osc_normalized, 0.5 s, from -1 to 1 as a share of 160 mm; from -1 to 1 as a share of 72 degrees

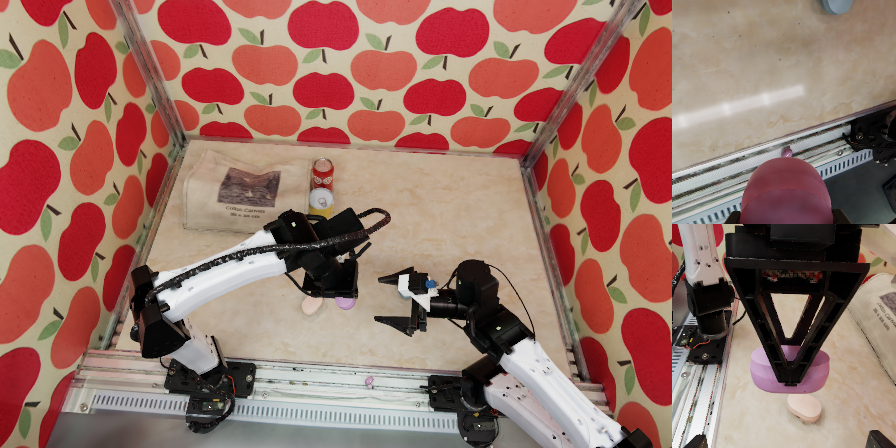R 126 -70 221, 10 97 -22, 99 -9 7, 77. L 136 10 217, -1 -36 -93, -9 -93 36, 41. Camera -182 24 974, 54 1 -84, 6 -100 2

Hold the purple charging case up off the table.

[0.003, -0.001, 0.003, -0.001, 0.003, -0.002, -0.68, -0.004, -0.003, -0.003, 0.001, -0.004, -0.004, 0.25]
